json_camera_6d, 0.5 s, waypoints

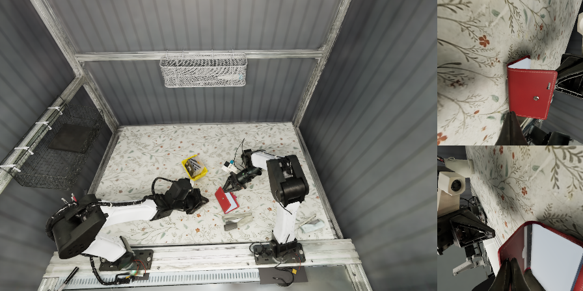R 27 208 882, -78 59 20, 50 40 77, 0. L -56 249 857, 70 16 70, 58 -69 -42, 0. Camera 886, -1 -63 -78
{"right": {"position": [0.027, 0.208, 0.882], "rotation": [-0.380, -0.701, 0.604, 0.496, 0.396, 0.772], "gripper": 0.000}, "left": {"position": [-0.056, 0.249, 0.857], "rotation": [-0.417, -0.704, 0.576, 0.585, -0.692, -0.423], "gripper": 0.000}}

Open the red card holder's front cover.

{"right": {"position": [-0.030, 0.224, 0.877], "rotation": [-0.370, -0.711, 0.599, 0.543, 0.358, 0.760], "gripper": 0.000}, "left": {"position": [-0.100, 0.227, 0.838], "rotation": [-0.430, -0.697, 0.573, 0.650, -0.680, -0.340], "gripper": 0.000}}
